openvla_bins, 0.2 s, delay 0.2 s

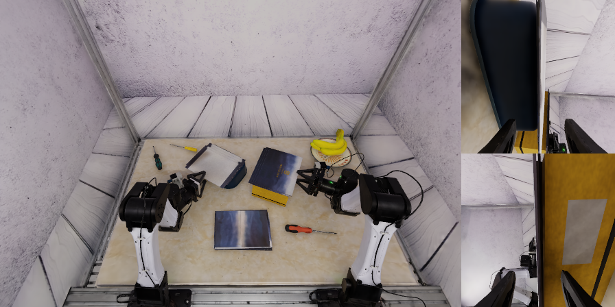R 285 98 955, -89 -30 35, 5 69 72, 50. L -118 105 979, 55 -55 62, 4 -73 -68, 49. Camera 880, -2 -66 -75

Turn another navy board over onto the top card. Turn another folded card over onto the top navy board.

129 128 128 128 128 128 146 128 128 128 128 128 128 147
